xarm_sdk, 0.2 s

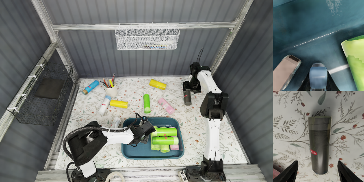R 514 -334 83, 14 -2 -99, -18 -98 -1, 73. L 225 25 22, 43 -16 -89, -35 -94 1, 23. Camera -123 50 893, 63 0 -78, -2 -100 -2
right.set_servo_cartesian([514.4, -334.2, 82.7, -179.7, -8.1, -10.4])
right.set_gripper_position(642)
left.set_servo_cartesian([225.4, 25.0, 22.5, 179.5, -27.2, -19.9])
left.set_gripper_position(203)

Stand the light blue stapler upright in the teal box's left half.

right.set_servo_cartesian([514.5, -334.2, 82.8, -179.7, -8.1, -10.4])
right.set_gripper_position(645)
left.set_servo_cartesian([225.4, 24.9, 22.5, 179.6, -27.3, -20.0])
left.set_gripper_position(110)
